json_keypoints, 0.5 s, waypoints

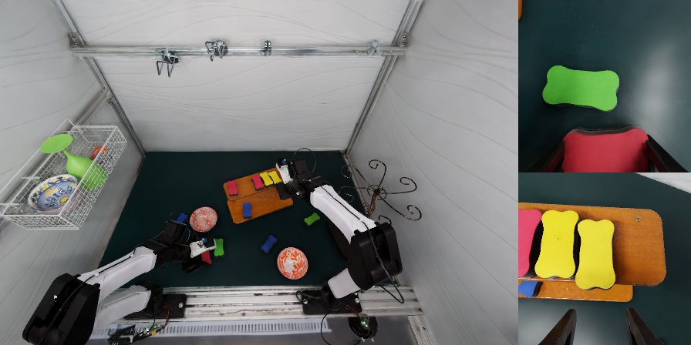R 383 -160 170, 58 24 -78, 39 -92 0, 45. L 163 155 23, 15 -58 -80, -96 -26 1, 65. Camera -131 -45 879, 64 -2 -76, -2 -100 1
{"right": {"points": [314.1, -189.2, 263.4, 370.7, -130.6, 169.6, 395.9, -190.1, 169.9]}, "left": {"points": [144.7, 225.2, 118.4, 122.1, 144.2, 22.8, 204.1, 166.5, 22.2]}}

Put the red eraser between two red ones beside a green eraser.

{"right": {"points": [314.5, -188.2, 264.1, 372.1, -129.1, 171.3, 397.4, -187.4, 171.7]}, "left": {"points": [144.6, 225.0, 119.8, 128.6, 144.7, 24.9, 198.3, 163.6, 24.7]}}
